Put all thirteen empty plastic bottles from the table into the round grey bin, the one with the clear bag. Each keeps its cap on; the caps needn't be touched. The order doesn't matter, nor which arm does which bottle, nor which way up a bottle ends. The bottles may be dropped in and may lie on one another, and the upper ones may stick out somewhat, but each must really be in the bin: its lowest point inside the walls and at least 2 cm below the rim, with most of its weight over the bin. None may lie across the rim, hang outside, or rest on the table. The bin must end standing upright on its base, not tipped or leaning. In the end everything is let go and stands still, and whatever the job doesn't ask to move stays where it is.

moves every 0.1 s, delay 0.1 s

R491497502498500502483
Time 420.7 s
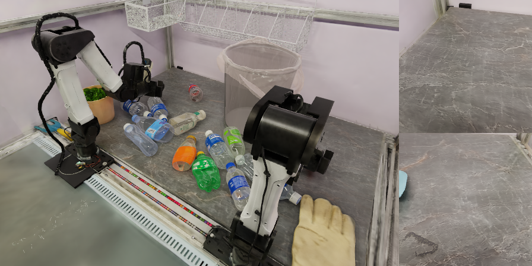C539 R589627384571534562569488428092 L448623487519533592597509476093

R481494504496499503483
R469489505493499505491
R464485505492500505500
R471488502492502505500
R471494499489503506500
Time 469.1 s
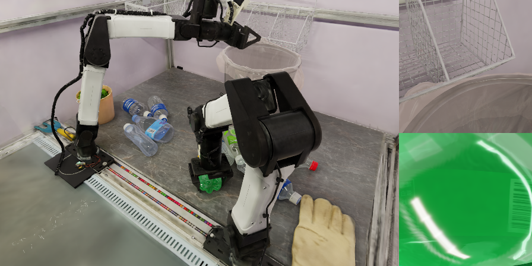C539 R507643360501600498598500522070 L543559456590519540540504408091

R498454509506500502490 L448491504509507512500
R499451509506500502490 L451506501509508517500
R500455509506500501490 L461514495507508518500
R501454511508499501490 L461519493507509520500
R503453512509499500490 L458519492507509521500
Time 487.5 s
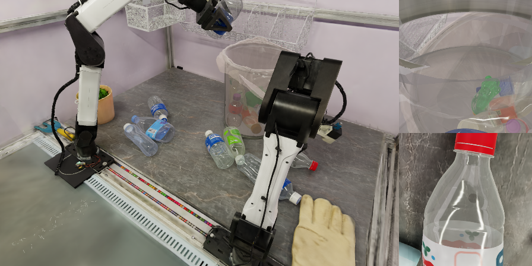C539 R574626387513599504465509407092 L523546435582552523501540408061

R502537503 L538473498491493479490
R502534502 L542482497489494480490
R502529503 L544487498487494480490
R501525503 L542488498488494480490
R500521501 L542499498487495482490
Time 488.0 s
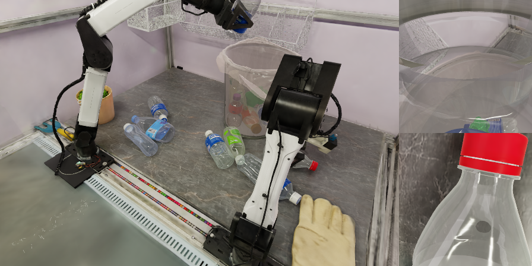C539 R576638388514599505466510406092 L537543432589539523513527405061

R499516500 L542510499487495485490
R499513499 L542516500487495486490
R497511498 L540519501488496486490
R496510496499499503500 L536521500489497487490
R495508495499499503500 L529515501491497487490
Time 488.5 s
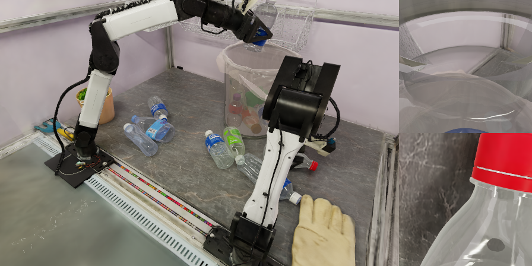C539 R577642389515599507466511407092 L551553430592533522520511403061

R495508495499499503500 L524508502493497488490
R495507495499499503460 L516498502496498489490
R495507495499499503460 L511491502498498490490
R496506495499499503460 L507490502499499492490
R496505495499499503460 L506490502499499494490
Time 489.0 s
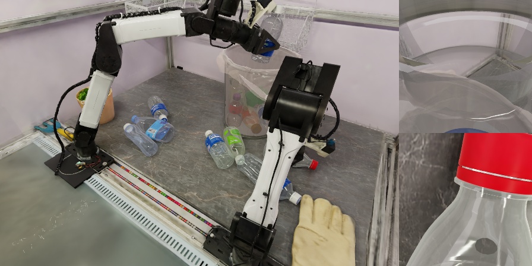C539 R576642389514599507466511407062 L557559430593529522522503403061

R496505496499499502460 L505491501499499495490
R496505496499499502460 L504492501500499495490
R496505496 L504493501500499496490
R496505496 L504496501
R495496495 L502500501500500499532
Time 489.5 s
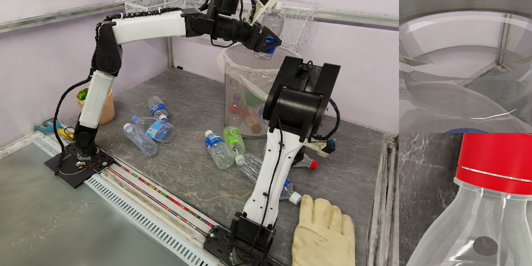C539 R576642389514599507467511406062 L558557430594525523523502403061

R495486495 L501501501500500500532
R494471494 L488493498500500500527
R493457494 L476487495
R496458498 L476488495
R500451499504498498490 L463482497504502503500
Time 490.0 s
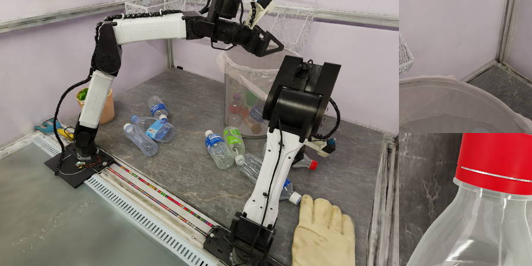C539 R575639387511599504467507406062 L557560430594527523523502403091

R500451494505496498490 L454479499507504505500
R500452492505495498490 L448485500509506508500
R502445492508492497490 L447494502512508512500
R502442493510490495490 L447505505513510516500
R501448494509490495490 L457512502511510516500
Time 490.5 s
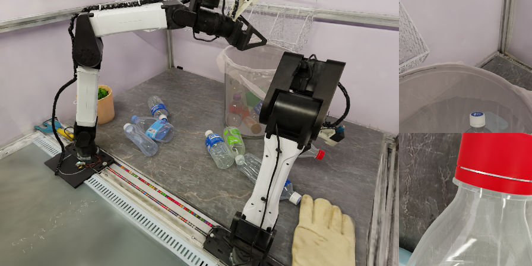C539 R575626385512599508471512405062 L543554430593530522520510403091

R501447497510488494490 L457519501511511518500
R501445499511487494490 L455523500512513520500
R501452500510489495490 L459520499510512518500
R500447501512488493490 L456519500511513518500
R499445503512487492490 L453521499511514518500
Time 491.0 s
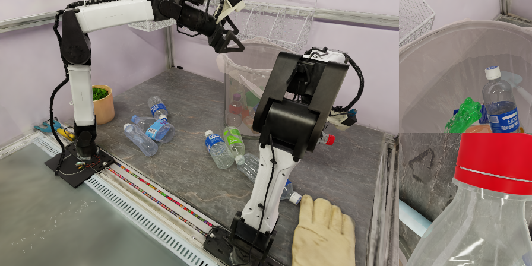C539 R576611383515597519484522404062 L531559434588543518507526404091

R499452503511489493490 L459519497509513516500
R500448505512489492490 L456521499509513517500
R500445505513488492490 L455523499509515519500
R499452505511490493490 L460521497507513516500
R499447506513489491490 L457523497507514517500
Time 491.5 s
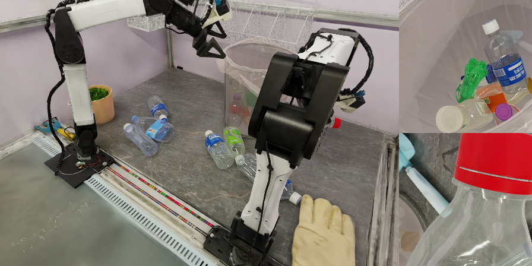C539 R576598384516594530498531405062 L518566438581556515491538408091

R497445506513488491490 L454524496507516518500
R498452506512490492490 L459520495506514516500
R498448507514490490490 L456523497505515518500
R497446507514489490490 L453525495506517519500
R497451506513490491490 L458521494504515516500
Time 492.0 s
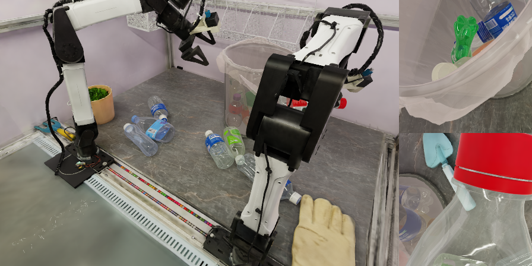C539 R576586386518589541511540409062 L507573442572568512472544415091

R498446509514490489490 L456522496504515517500
R497446510514489489490 L454524494503517518500
R497451509513491490490 L459521492501515516500
R496450512514490489490 L456523493501515518500
R496452514513489489490 L454526493501517520500
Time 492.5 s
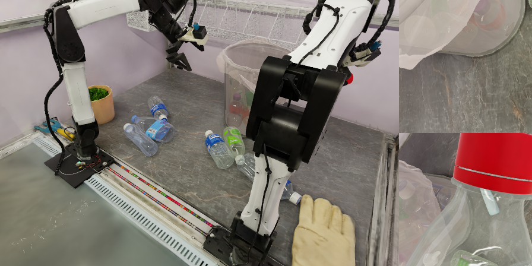C539 R576571389521582553524548416062 L495580446560579510453546424091

R496457513512491490490 L459524493500514517500
R497454518513491489490 L456527496499514519500
R496456521513490489490 L454532497499515522500
R496460520513491490490 L458531496498513521500
R495458523514490488490 L456534496497513523500
